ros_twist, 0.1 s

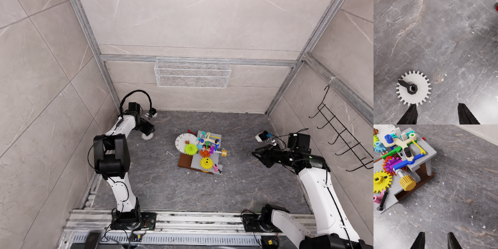R 258 -262 224, 58 45 -68, 62 -78 1, 26. L 466 294 124, 44 -29 -85, -56 -83 -1, 45. Camera -119 83 849, 65 -1 -76, 1 -100 3

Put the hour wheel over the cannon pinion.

right_twist: {linear: {x: 0.000, y: 0.000, z: 0.000}, angular: {x: 0.00, y: 0.00, z: 0.00}}
right_gripper: {position: 0.026}
left_twist: {linear: {x: 0.031, y: 0.073, z: -0.053}, angular: {x: -0.02, y: -0.04, z: 0.34}}
left_gripper: {position: 0.046}
